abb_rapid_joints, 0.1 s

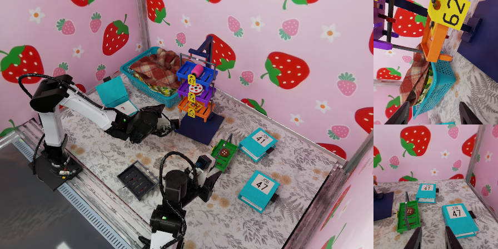R joints 29 24 20 -7 33 6, 252 -273 228, 98 -9 -17, -9 -100 0, 29. L joints -52 102 54 15 -60 45, 372 70 159, 94 20 -27, -19 -34 -92, 60. Camera -173 -534 1025, 49 43 -76, 65 -76 -1
T_ROB_R: MoveAbsJ [28.5,23.9,19.8,-7.3,33.1,5.9], vmax, fine, tool0;
T_ROB_R: g_MoveTo 29.1;
T_ROB_L: MoveAbsJ [-52.4,101.5,54.3,15.0,-59.7,44.7], vmax, fine, tool0;
T_ROB_L: g_MoveTo 60.2;

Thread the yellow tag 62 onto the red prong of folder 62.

T_ROB_R: g_MoveTo 30.1;
T_ROB_L: MoveAbsJ [-56.4,110.7,60.3,26.3,-69.1,56.4], vmax, fine, tool0;
T_ROB_L: g_MoveTo 59.7;
